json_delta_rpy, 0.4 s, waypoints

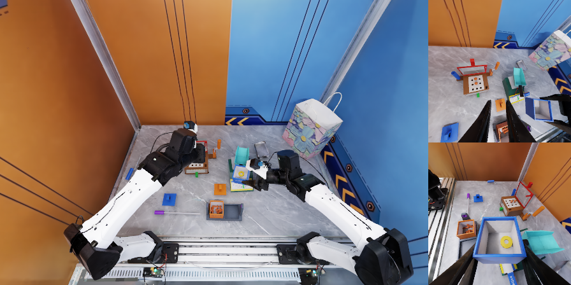R 259 -79 213, 32 82 -48, 95 -27 17, 62. L 313 115 322, 74 -32 -59, -21 -95 25, 23. Camera -124 54 879, 64 1 -76, 1 -100 0

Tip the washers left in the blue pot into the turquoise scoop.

{"right": {"position": {"x": 102.6, "y": -63.8, "z": 18.2}, "rotation": {"roll": -23.4, "pitch": -18.1, "yaw": -13.0}, "grip": 0.22}, "left": {"position": {"x": 0.9, "y": 0.0, "z": -1.4}, "rotation": {"roll": 0.2, "pitch": 0.0, "yaw": -0.1}, "grip": 0.26}}
